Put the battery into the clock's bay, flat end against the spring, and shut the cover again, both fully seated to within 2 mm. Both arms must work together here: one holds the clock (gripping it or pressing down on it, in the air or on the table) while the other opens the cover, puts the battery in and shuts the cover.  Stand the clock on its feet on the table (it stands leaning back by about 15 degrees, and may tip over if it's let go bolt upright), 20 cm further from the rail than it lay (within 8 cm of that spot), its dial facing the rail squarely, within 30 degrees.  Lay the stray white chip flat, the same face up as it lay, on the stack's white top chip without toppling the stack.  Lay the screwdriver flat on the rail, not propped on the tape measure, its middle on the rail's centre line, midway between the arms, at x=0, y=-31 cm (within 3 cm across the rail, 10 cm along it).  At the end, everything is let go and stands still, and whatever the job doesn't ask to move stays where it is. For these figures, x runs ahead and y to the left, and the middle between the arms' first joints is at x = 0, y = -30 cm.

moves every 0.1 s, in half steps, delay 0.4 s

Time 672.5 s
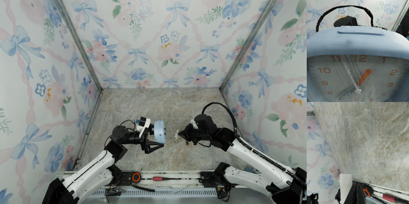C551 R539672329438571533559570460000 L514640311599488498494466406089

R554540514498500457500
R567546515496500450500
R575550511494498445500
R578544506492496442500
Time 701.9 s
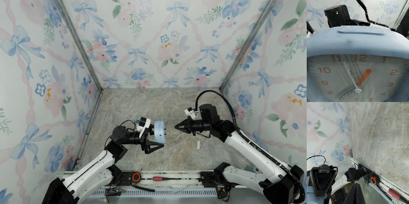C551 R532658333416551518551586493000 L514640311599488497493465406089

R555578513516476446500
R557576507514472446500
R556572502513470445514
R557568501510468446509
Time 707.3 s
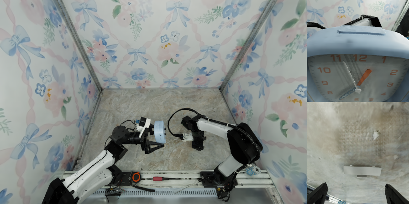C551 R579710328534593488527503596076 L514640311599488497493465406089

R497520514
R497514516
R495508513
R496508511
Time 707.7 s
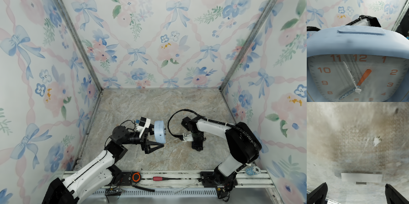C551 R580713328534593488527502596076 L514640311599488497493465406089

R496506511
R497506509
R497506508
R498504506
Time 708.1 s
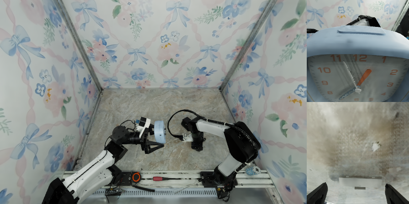C551 R579714329534593489527502596076 L514640311599488497493465406089

R499502504
hold
hold
hold
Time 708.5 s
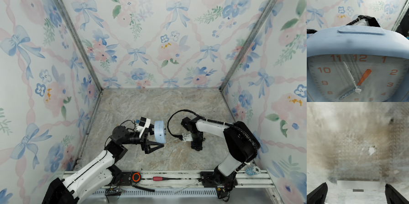C551 R579715329533594490527501596076 L514640311599488497493465406089

R502502501
R504506501
R502512501
R502516501
R501512498
R500508500
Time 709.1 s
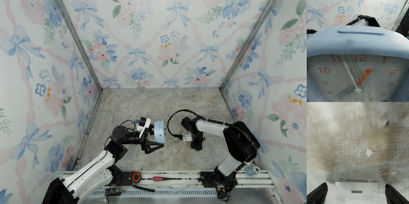C551 R579715330533594490527501596076 L514640311599488497493465406089

R499506497
R499506497
R499506497499500502495
R499506497499500502495
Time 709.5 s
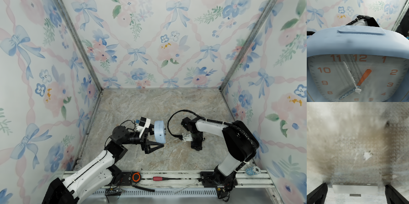C551 R580716330534594490527500596076 L514640311599488497493465406089

R499506497499500502493
R496508499499500502493
R496506499499500502493
R496506499499500502493
R496506499499500502493
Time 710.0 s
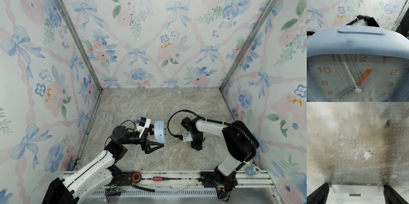C551 R580716330534594490526500596071 L514640311599488497493465406089

R496506499499500502493
R496506501499500502493
R496506501499500502493
R496506501499500502493
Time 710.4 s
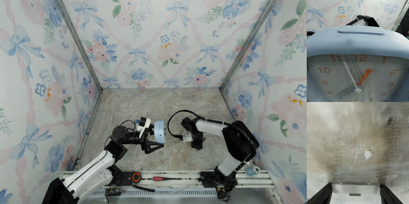C551 R580716330534593490526500597061 L514640311599488497493465406089

R496506501499500502495
R496506501499500502495
R496506501499500502506
R496506501
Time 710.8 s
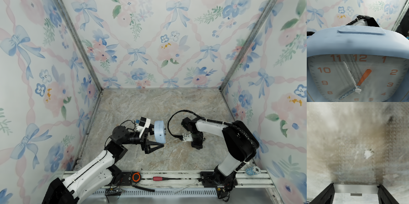C551 R580716330535593490526500597056 L514640311599488497493465406089

R496506501
R496506501
R496506501
R496506501
R496506501
R496506501
R498502499
R500496500
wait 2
R500496500499500502514
R500496500499502502513
R500496500499502502508
hold
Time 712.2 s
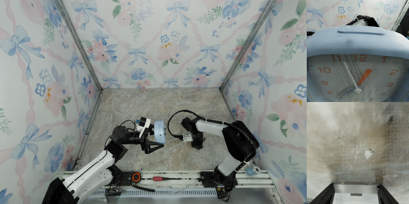C551 R580716330535593490526500597056 L514640311599488497493465406089

hold
hold
R496494501
R494492500
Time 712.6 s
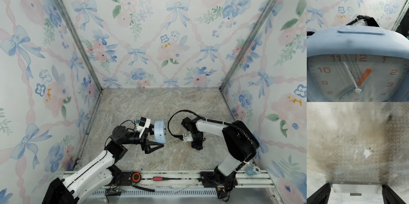C551 R580716330535593490526501597068 L514640311599488497493465406089

R494492500
R494492500
R494494500
R494494500
R494496500
R496500501
R497504501
R499510502
R497510501
R497508501
R497508501
R499508502
R499510502500500500495
R499510502500500500495
R498508499500500500493
R497508497500500500493
R497508497500500500493
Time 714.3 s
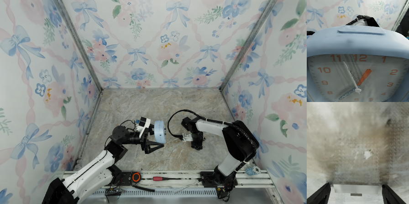C551 R580716330534594490526501596067 L514640311599488497493465406089

R499508497500500500493
R501508498500502500493
R501508498500502500493
R501508498500502500495
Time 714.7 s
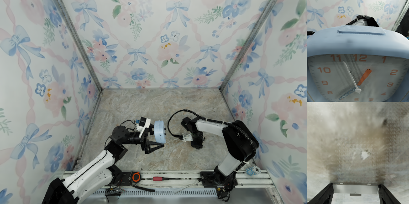C551 R580716331534593490526500597058 L514640311599488497493465406089

R499508497500502500506
R499508497
R499508497
R499508497
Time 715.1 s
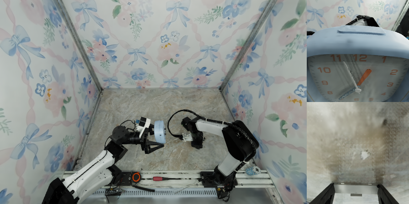C551 R580716331534593490526500597056 L514640311599488497493465406089

R499508497
R501508498
R501508498
R499508497
R499508497
R490472499502504507500
R480434502506508513500
R461428508512514525500
R449428512520520534500
R442446508520522541500
R439458506517522542500
R430460512519522544500
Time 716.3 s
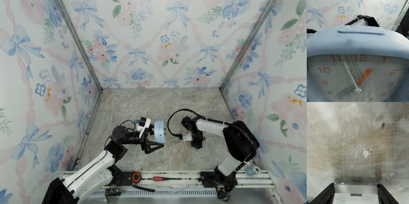C551 R578714331530595490528501596056 L514640311599488497493465406089

R424456518521520550500
R421450520520520551500
R421444520522520554500
R423440516519518555500
